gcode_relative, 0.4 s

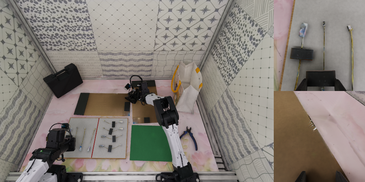R 554 -12 15, 40 74 -54, 89 -46 2, 42. L 190 306 54, 56 6 -83, 7 -100 -2, 38. Camera -116 -79 896, 63 0 -77, 0 -100 0

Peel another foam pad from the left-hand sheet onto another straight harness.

T2 G91 G1 X0.6 Y0.0 Z-9.4 A0.0 B-0.1 C-0.1 S32.0
